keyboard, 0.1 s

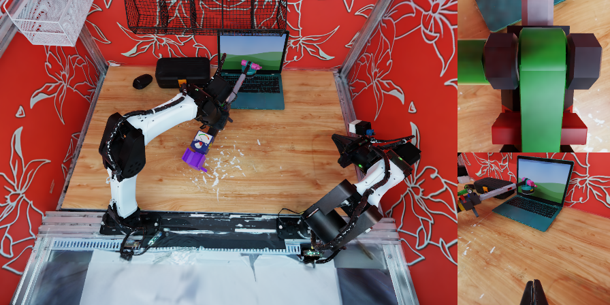R 349 668 397, -48 29 83, 87 0 50, 0. L -36 761 519, 17 93 34, 90 -1 -43, 33. Camera 869, 1 89 46, 100 -1 0

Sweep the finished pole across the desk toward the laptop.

L> a12 f1 w1 q1 x12
